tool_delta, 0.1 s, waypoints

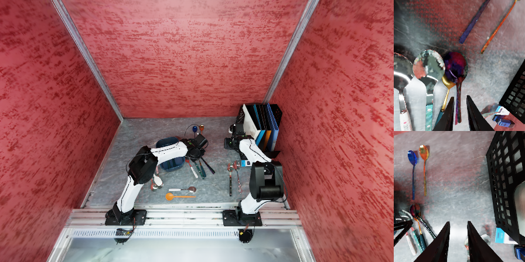R 211 776 526, -12 87 48, 99 14 0, 29. L 26 850 490, 26 91 33, 72 -41 56, 19. Camera 901, 1 77 64, 100 -1 0

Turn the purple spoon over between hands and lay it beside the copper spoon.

R500500500499500500501 L497500503500500501499
